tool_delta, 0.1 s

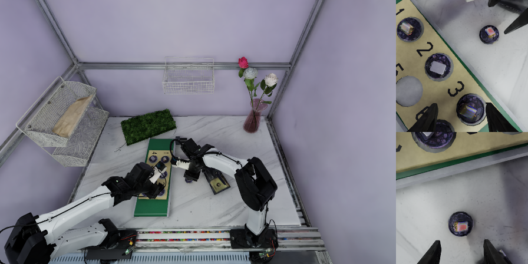R -39 827 406, -30 95 9, 25 -2 97, 51. L -186 795 338, 35 83 43, 77 1 -64, 57. Camera 897, 0 77 63, 100 0 0

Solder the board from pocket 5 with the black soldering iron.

R488499446492502521501 L500500500500500500501
